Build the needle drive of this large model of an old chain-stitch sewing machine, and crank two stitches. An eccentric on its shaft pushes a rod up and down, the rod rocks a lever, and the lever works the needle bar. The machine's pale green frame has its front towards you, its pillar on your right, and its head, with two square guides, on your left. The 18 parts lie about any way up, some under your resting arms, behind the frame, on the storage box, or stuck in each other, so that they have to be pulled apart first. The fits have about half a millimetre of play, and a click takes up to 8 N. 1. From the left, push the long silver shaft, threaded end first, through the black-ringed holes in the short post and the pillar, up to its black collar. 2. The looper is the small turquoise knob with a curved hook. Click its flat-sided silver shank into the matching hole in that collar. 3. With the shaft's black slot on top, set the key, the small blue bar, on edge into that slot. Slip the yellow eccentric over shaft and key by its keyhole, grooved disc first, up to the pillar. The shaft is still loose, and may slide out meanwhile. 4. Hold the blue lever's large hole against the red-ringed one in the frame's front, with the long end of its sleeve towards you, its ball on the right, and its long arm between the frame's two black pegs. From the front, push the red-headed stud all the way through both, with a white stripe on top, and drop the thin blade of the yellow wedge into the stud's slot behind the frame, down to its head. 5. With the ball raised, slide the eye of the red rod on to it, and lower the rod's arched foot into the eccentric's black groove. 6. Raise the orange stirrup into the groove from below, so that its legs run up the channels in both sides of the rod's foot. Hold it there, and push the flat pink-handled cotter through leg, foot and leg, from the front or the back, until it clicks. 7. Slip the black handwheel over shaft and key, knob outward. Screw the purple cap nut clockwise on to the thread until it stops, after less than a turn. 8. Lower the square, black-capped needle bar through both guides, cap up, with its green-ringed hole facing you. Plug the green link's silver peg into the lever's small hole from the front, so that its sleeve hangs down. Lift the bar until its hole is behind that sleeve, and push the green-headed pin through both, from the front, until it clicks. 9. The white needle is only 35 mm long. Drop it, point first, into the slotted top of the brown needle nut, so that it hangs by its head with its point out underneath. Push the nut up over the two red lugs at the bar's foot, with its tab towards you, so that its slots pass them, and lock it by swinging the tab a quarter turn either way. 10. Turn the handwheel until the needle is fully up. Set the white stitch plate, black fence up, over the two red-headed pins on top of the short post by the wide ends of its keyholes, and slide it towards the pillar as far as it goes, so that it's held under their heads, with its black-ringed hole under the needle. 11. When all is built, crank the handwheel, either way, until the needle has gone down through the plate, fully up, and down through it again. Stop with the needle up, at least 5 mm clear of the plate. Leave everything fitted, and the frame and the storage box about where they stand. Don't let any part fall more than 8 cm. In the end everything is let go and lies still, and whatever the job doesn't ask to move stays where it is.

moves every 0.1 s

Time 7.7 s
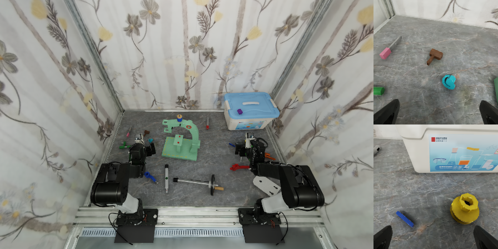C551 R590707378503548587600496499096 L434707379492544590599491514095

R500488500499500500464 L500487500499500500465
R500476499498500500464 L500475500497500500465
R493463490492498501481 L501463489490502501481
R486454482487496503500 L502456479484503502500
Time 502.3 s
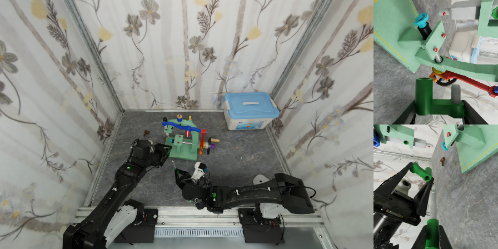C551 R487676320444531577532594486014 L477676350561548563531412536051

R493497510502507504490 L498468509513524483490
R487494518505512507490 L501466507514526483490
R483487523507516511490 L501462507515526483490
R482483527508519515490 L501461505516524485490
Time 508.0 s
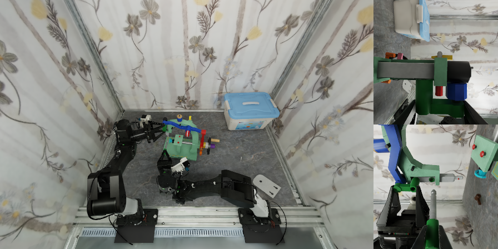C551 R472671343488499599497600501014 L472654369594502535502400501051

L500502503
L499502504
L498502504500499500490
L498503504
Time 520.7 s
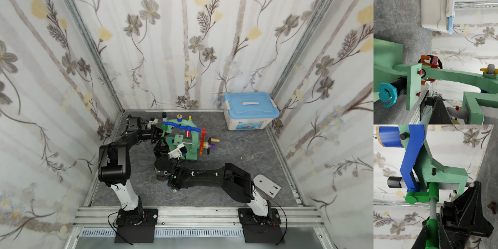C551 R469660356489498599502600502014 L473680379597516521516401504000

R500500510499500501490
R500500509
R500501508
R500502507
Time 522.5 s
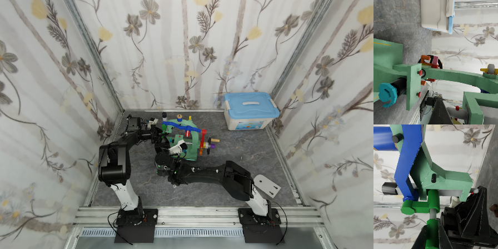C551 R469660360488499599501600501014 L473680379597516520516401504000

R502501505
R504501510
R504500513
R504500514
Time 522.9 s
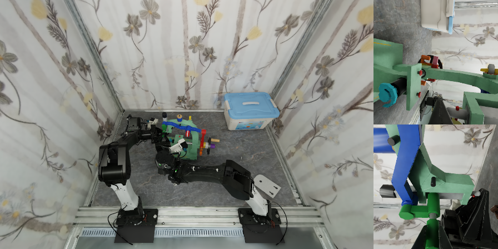C551 R469660362488499599501600502014 L473680379597516520516401504000

R509501517500504499490
R515501520499507499490
R519502521499508499490
R523502525499510499490
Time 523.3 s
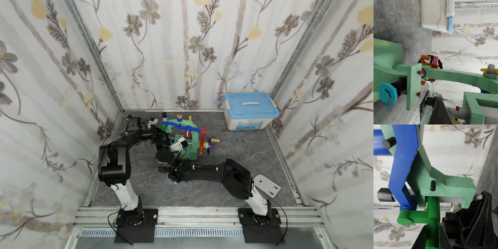C551 R469660364488498599500600502014 L473680379597516520516401504000

R523502524499510499490
R523502524499509499490
R518502519499507498490
R514502515500506498490
R511502513500505498490
R510501512500504498490
R508501510500503498490
R506501508500503498490
R505501506500502498490
R503501504500501498490
R501501502
R501501502
R502501503
R502501502
R502501502
R502501503
R502501502
R502501502
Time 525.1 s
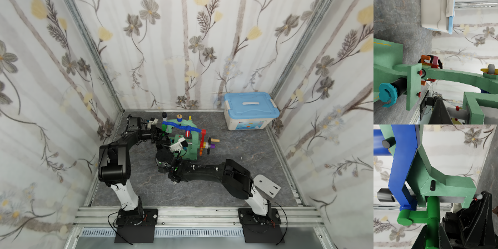C551 R469660364488498599500600502014 L473680379597516520516401504000

R502501502
R501501502
R501501502
R501501502
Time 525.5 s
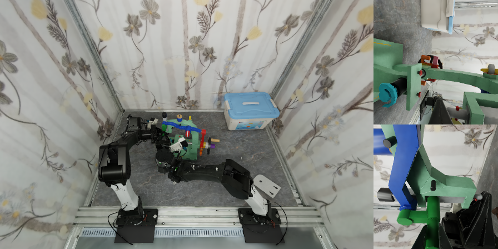C551 R469660364489498599501600502014 L473680379597516520516401504000

R501501502
R501500502
R500500500500499500490
R498500497500498500490
R497500496
R496500495500497500490
R496500495
R496500494
R496500494
R496500494
R496500494
R496500494
R496500495
R496500495
R496500495
R497500496
R498500497
R498500497
R498500498
R498500498
R498500498
R498500498
R498500498
R498500498
R499500498
R499500498
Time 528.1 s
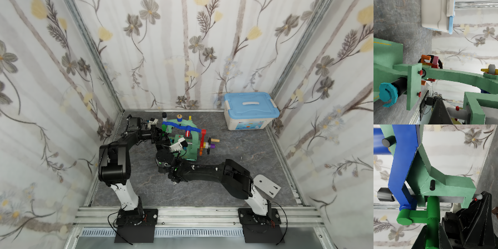C551 R469660364488498599501600502013 L473680379597516520516401504000

R499500498
R498500498
R499499499
R500500501
R502500503499501500490
R502500503499501500514
R502500503499501500508
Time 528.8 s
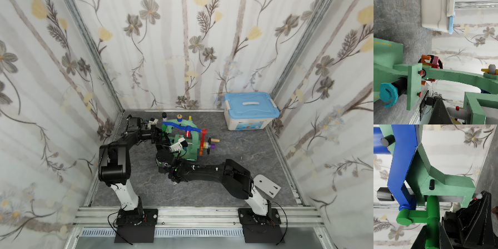C551 R469661364487499599502600501019 L473680379597516520516401504000

R502500502500501500505
R507497504500504502500
R509496505500505502500
R510495506500506502500
R510496505500506502500
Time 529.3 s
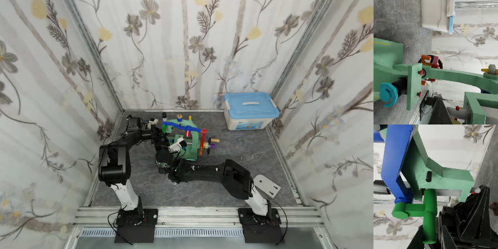C551 R467661363484500599503600501020 L473680379597516520516401504000

R509496505500505502507
R507496504500504502507
R505496503501503502500
R503495502
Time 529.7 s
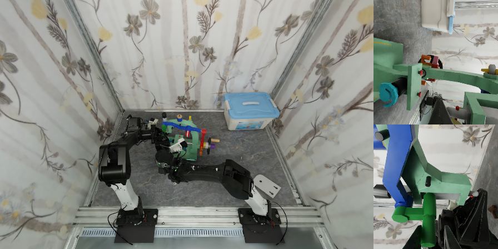C551 R469661363487500599503600501027 L473680379597516520516401504000

R502495502
R501495502
R500496501
R500497501
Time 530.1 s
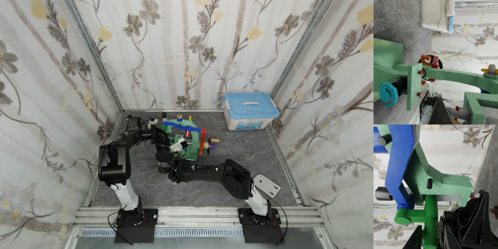C551 R469661363488499599501600501027 L473680379597516520516401504000

R499497501
R499498500
hold
hold
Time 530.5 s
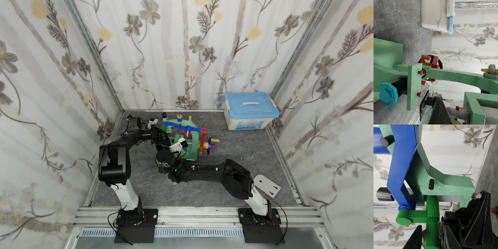C551 R469660364488499599501600502027 L473680379597516520516401504000

R497500489 L488502498
R496500477 L476505496
R502503465499499494500 L469508495505498504523
R507506456498498487500 L464514493508495508523
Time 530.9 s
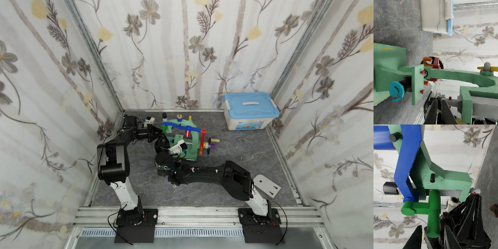C551 R469661358487499599503600501027 L467679380596517523518402498015

R523511465497498481500 L471521492510495511516
R536512480496499478500 L476524496512494514500
R535513492497499480500 L483523498509495513500
R538517499496499479500 L483524501510494515500
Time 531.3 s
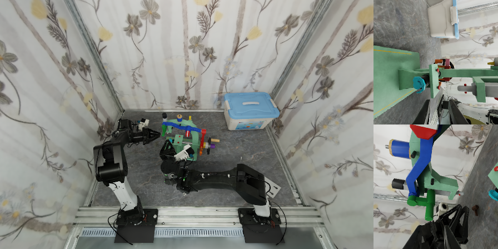C551 R478661351485503599519598499027 L460684379593522529526404489023

R538522501495498477500 L481521507513494516500
R533523501495497478500 L482519507512494515500
R534522501494496478500 L480519508513493516500
R536523501493495477500 L479520509514493517500
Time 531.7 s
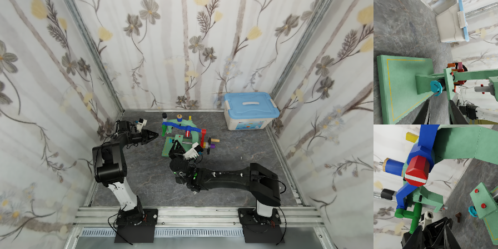C551 R489664352485510598536593496027 L456689382589529537538410478023

R533524500493496478500 L480518508512493516500
R535524501492496478500 L478518509513493517500
R537526501491495477500 L477519510513492518500
R534528500491495478500 L479517508512493517500
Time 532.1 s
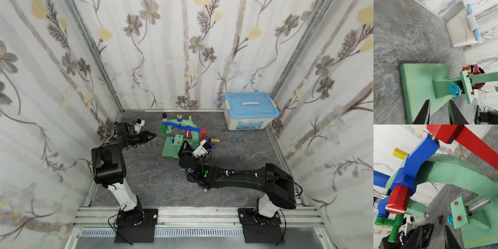C551 R500667353485519597552585492027 L452693384582535545550419470023

R537527501490495478500 L477518509512493518500
R537528500489495477500 L475518509513493519500
R534528499489495479500 L477516508511493517500
R537529500488495479500 L476517508511492518500
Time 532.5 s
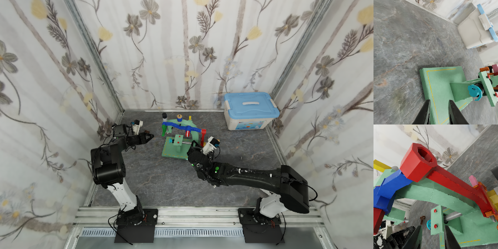C551 R511670355486528595565575487027 L447698386575540553562430464023

R540530500486494478500 L475517509512492519500
R536530499487495480500 L476516507511493518500
R538530499485494479500 L474516508511492519500
R539532498484494478500 L472516509512492521500
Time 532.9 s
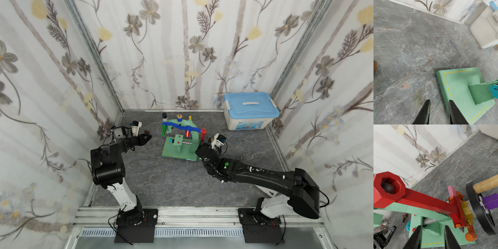C551 R522673358488540591576563483027 L442702388567544560573444460023

R536532497485494480500 L475516508510492519500
R538533496483494481500 L473517508510492520500
R538534495481493481500 L471518509510491521500
R535532496483494483500 L473517507509492519500
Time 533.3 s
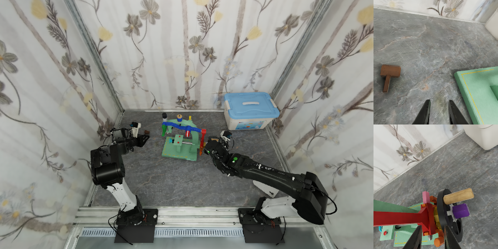C551 R534677360492553585585549478027 L437705391556546568582461459023

R536533495482494483500 L472519507508492520500
R537533493480493483500 L470522507508491521500
R533531493482494485500 L473522506506492518500
R535530493480494487500 L472526506505491519500
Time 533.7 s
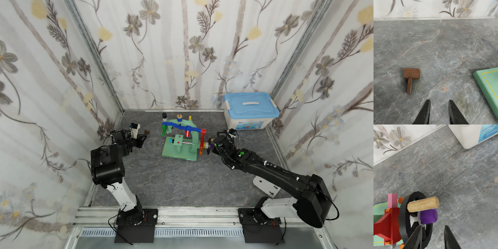C551 R545684361498566575591533474027 L431707393546548575589478460023

R534529493479494488500 L471526507506490521500
R530524493481495490500 L473524506505491519500
R530524494480495491500 L479523509504492516500
R531527494478494491500 L485521513503493514500
